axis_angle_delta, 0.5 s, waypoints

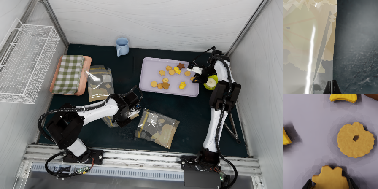R 515 -317 20, 13 38 -91, 94 -35 -1, 43. L 188 120 39, 0 1 -100, -80 -59 0, 2. Camera -117 14 961, 47 1 -88, 6 -100 2

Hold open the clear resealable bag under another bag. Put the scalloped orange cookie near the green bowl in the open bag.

right position: -1.5 0.1 4.4; rotation: -0.09 0.43 0.90 0.3; gripper: 4.0
left position: 0.0 0.1 3.5; rotation: -0.31 -0.40 0.86 0.2; gripper: 0.0
